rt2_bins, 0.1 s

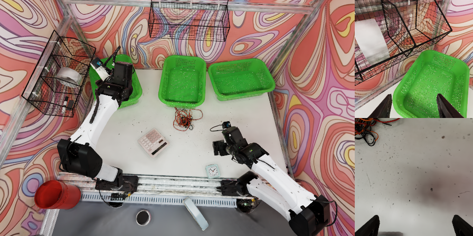R 194 -208 105, 48 14 -87, 23 -97 -3, 91. L 399 360 320, 57 73 -37, 80 -60 3, 54. Camera -117 13 963, 46 1 -89, 4 -100 1

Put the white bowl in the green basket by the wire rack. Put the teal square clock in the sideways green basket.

0 117 132 129 126 136 130 0 130 132 135 127 127 139 103
